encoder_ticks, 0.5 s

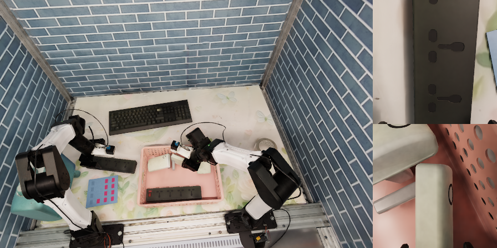R joints 35 91 49 -21 -15 -24, 263 -67 46, 20 46 -87, 89 -45 -3, 44. L joints 10 106 74 -64 14 111, 308 318 54, -7 -25 -97, -98 18 2, 81. Camera -119 -46 904, 57 -4 -82, -9 -100 -1
2445,3079,2605,1809,1881,1776,44,2160,3253,2889,1318,2209,3311,81

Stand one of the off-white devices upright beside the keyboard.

2451,3093,2607,1821,1888,1783,44,2165,3224,2940,1243,2206,3327,82
